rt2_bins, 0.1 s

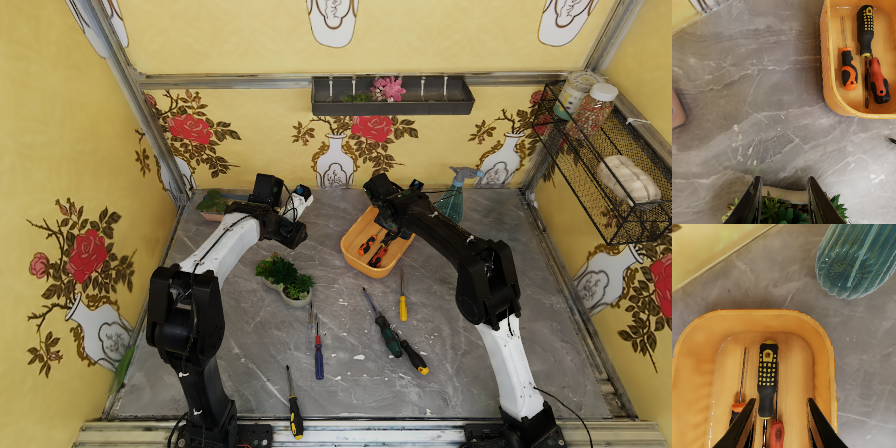R 519 -110 103, 54 -25 -81, -55 -83 -11, 36. L 451 165 145, 44 -36 -82, -58 -81 4, 34. Camera -124 54 882, 64 1 -77, 0 -100 -2

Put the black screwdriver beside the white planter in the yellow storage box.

0 128 128 128 128 128 128 159 128 128 128 128 128 128 162
